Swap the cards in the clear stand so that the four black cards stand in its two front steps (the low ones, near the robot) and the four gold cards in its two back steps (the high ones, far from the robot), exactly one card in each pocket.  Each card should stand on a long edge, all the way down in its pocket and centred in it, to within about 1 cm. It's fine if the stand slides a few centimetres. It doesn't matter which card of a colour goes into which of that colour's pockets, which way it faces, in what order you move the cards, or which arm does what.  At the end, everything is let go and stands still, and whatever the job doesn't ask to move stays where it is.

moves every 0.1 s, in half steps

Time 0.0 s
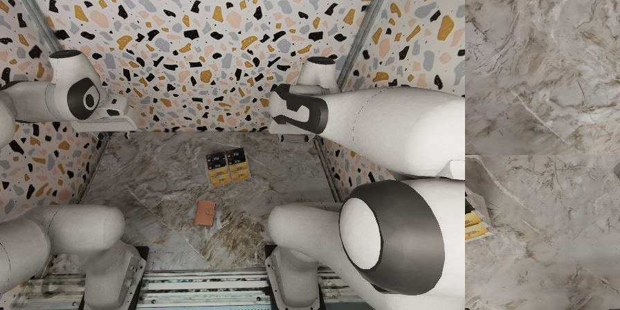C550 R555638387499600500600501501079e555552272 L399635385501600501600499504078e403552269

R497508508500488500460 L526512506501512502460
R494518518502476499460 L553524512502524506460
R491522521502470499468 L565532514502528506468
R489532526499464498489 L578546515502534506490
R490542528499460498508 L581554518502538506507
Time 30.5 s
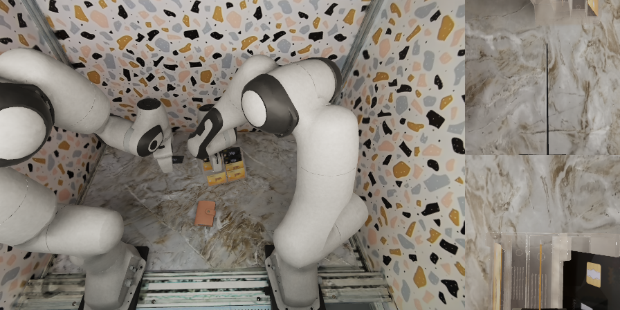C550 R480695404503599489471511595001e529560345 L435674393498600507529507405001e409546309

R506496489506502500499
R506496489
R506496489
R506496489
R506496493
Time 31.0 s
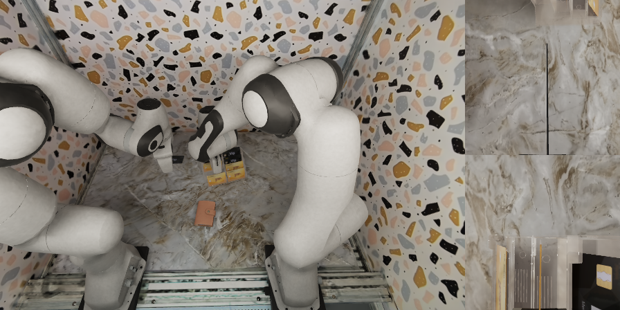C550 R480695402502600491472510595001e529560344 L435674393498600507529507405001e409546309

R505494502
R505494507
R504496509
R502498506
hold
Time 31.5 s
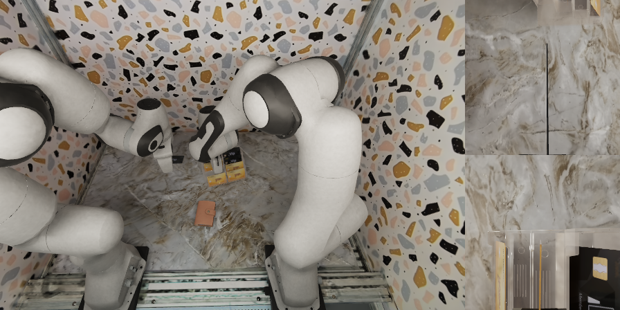C550 R481694403503600492472509595001e529559343 L435674394498600507529507405001e409546309

hold
hold
R497502503498500501514
R495504504498500501508
R492502512498498501507
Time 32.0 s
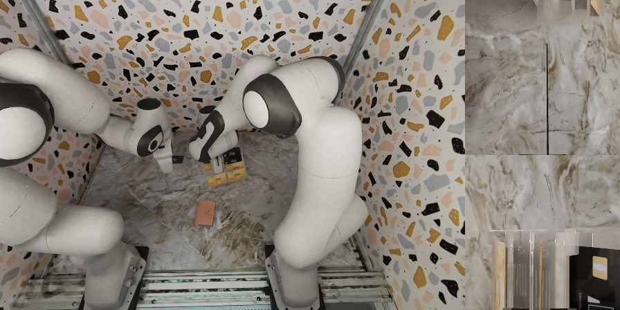C550 R481694403503600492471509595008e529559343 L435674393498600507529507405001e409546309

R489500520
R488498527
R486494530
R494494522
R501492513
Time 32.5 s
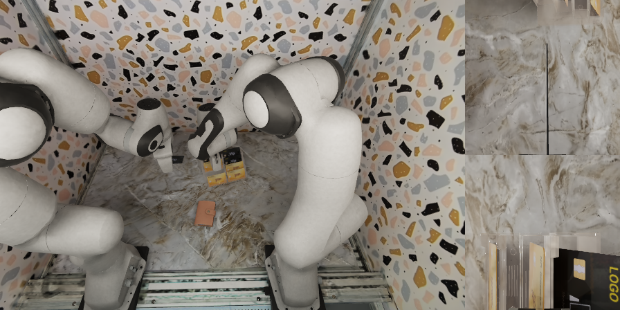C550 R480693405502600493472508596004e530559343 L435674393498600507529507405001e409546309

R504486505
R506476500
R510454492503498501500
R512438482505498502500
R518462455518498506500
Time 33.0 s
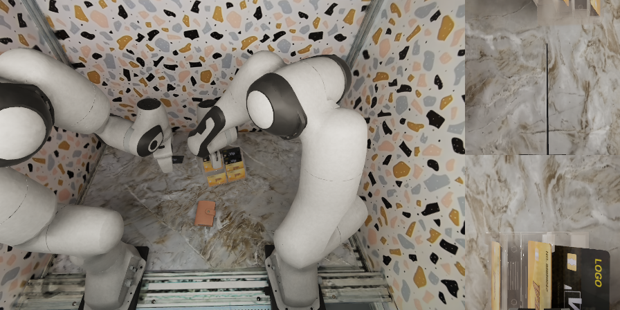C550 R480688405502600495471506596004e531557340 L435674393498600507529507405001e409546309

R523494432525498509500
R524522418530498509500
R523550421525498509500
R522558434518500507500
R516556456514500507500
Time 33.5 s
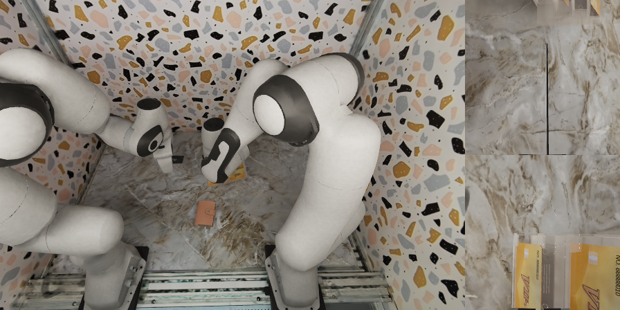C550 R484691392497599511470488595004e532554334 L435674393498600507529507405001e409546309

R510544478509502505500
R505544496
R500546504
R498546510
R498544510
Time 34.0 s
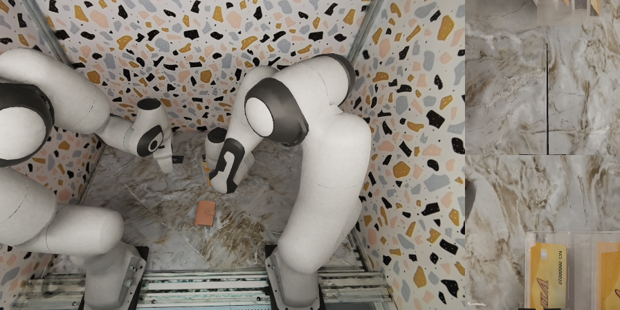C550 R486697389496599514471485594004e529555336 L435674393498600507529507405001e409546309

R497542512
R495540513
R494538516
R492538516
R490534517
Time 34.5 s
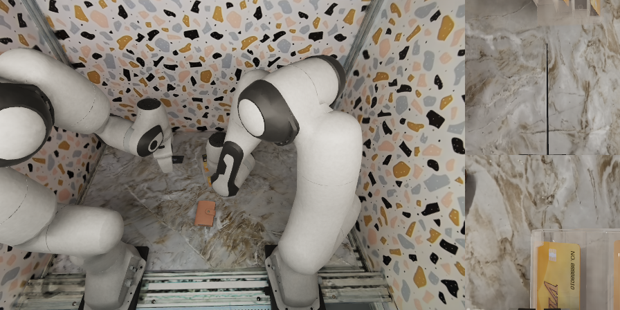C550 R486700388495599514471485595004e527557338 L435674393498600507529507405001e409546309

R490528517
R491524519
R491520519
R493518518
R493518518
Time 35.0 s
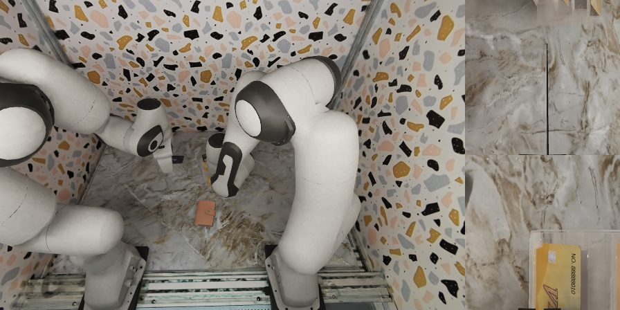C550 R486702389496599514471485595004e525558339 L435674393498600507529507405001e409546309

R494518516
R494514511
R496510506
hold
hold
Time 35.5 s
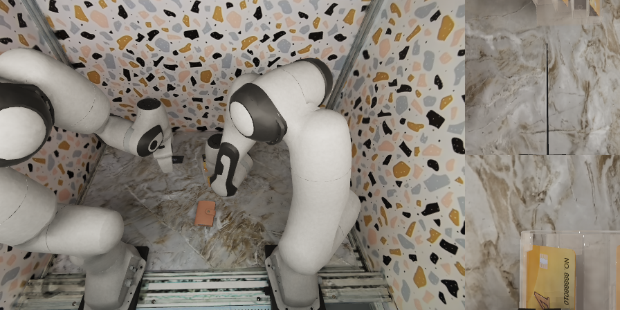C550 R485705391496599514471485595004e523561341 L435674393498600507529507405001e409546309

R501494497
R501494497
R501494497
R501494497
R501494497
R502494499
R502494499
R502494499
R502494499
R501494497
R503496497
R505498496
R505498496
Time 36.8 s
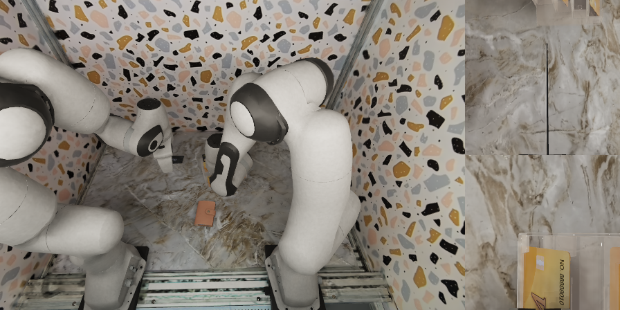C550 R484704391495599515471485595004e523560341 L435674393498600507529507405001e409546309

R505500496
R505500496
R505500496
R503500497
hold
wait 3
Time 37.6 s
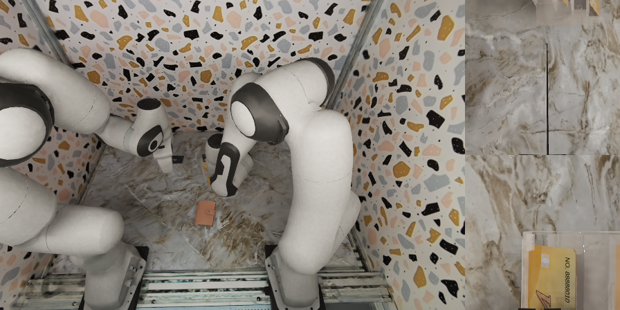C550 R485704391495599514471485595004e524560341 L435674393498600507529507405001e409546309

R500500500500500500540
R500500500500500500540
R500500500500500500537
R501500502500500500516
R500500500500500500507
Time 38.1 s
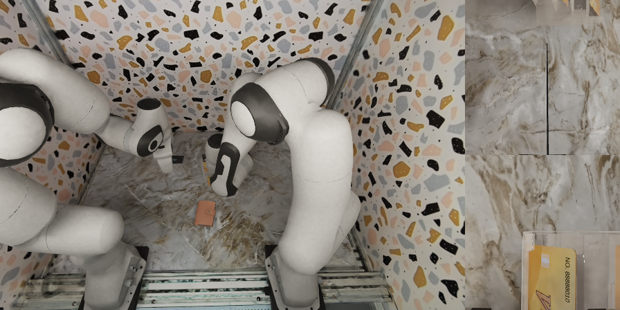C550 R485704391496599514471485595054e524560341 L435674393498600507529507405001e409546309

hold
R500504500
R500510500
R502514499
R499518498
R499518498
R496516500
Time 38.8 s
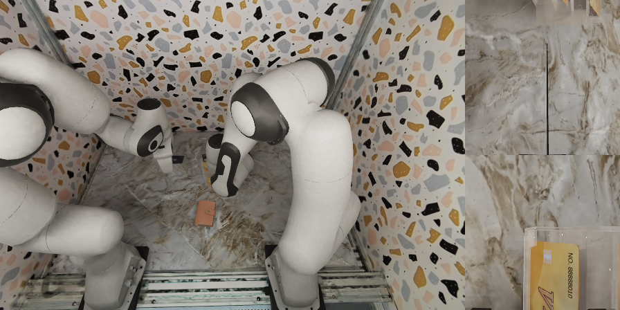C550 R486704390496599514471485595054e524560341 L435674393498600507529507405001e409546309

R496516500
R494516500
R494516500
R494516500
R494514500
R494512502
R495510504
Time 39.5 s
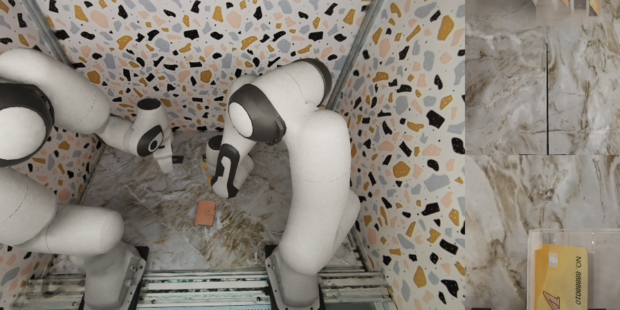C550 R486706390496599514471485595054e523561341 L435674393498600507529507405001e409546309

R496506506
R497502508
R494498507
R496496506
R497498503
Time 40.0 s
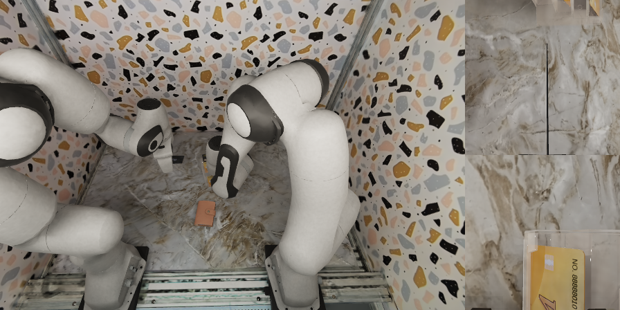C550 R485706390495599515471485595054e522562342 L435674393498600507529507405001e409546309

hold
hold
hold
R502500499499500498460
R500500500499500498460
R502500499499500498460
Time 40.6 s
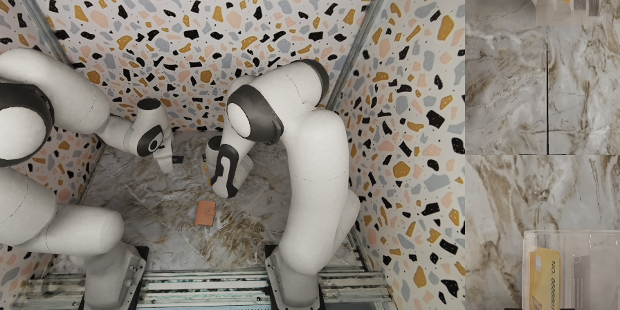C550 R485706391495599515471485595010e522562342 L435674393498600507529507405001e409546309

R501498497499500498481
hold
R501496497
R503492497
R504488494
R502478495
R502468495502500499499
R500458496
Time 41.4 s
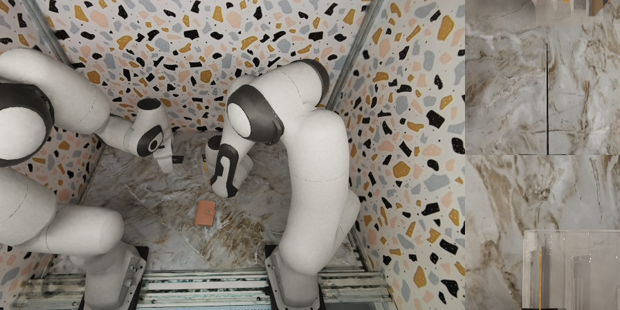C550 R485706391496599514471485595001e522561341 L435674393498600507529507405001e409546309

R498450496
R499438498503500501499
R500430496
R504410494
R508396492
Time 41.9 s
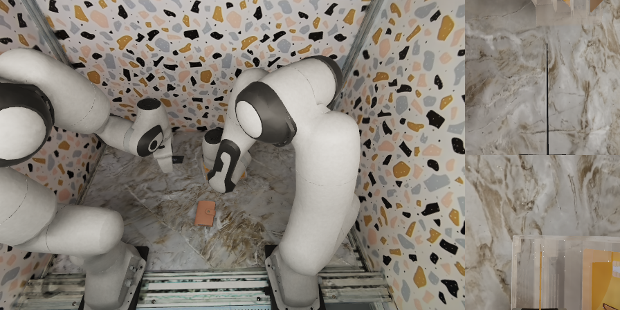C550 R483697392497599516471484594001e527557337 L435674393498600507529507405001e409546309

R511410491
R538420503
R562432513496500502499
R575444518494500500499
R586450524492500501499 L529500503
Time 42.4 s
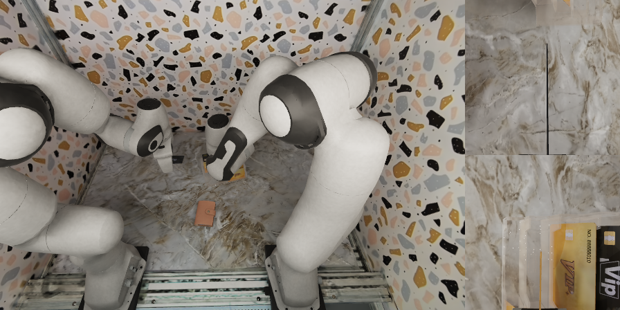C550 R488685398498599516472484595001e536551331 L435674393498600507529507405001e409546309

R588456528492498501499 L556502505504500500499
R588458528493498503499 L583502506
R566468513494498502499 L573504508
R566472513494498502499 L579510512502502499499
R572474515494498502499 L581516516502502499499
